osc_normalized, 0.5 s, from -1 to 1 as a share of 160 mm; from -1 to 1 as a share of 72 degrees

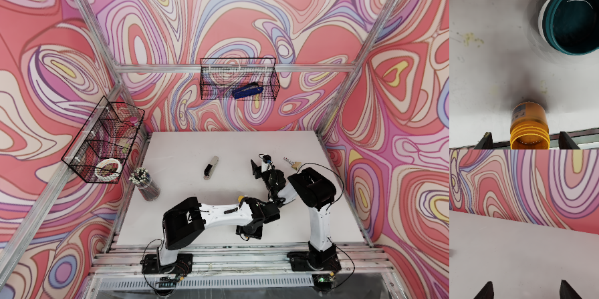R 455 -111 95, 94 34 -3, 34 -94 1, 59. L 105 -34 38, 0 -1 -100, -21 -98 1, 53. Camera -124 67 892, 64 -1 -77, -1 -100 0

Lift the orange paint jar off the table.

[0.000, 0.000, 0.000, 0.000, 0.000, 0.000, -0.28, 0.003, 0.005, -0.002, 0.003, 0.001, -0.001, -0.16]
